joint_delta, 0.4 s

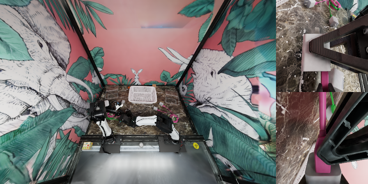R joints 76 124 85 -12 52 -68, 258 152 103, 86 17 -49, 38 45 81, 34. L joints 14 108 55 -71 62 94, 239 206 95, -5 -92 -39, -85 -16 50, 8. Camera -119 63 900, 63 -1 -77, 0 -100 2

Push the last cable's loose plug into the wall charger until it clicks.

R499499496507507502484 L498504509491498504492
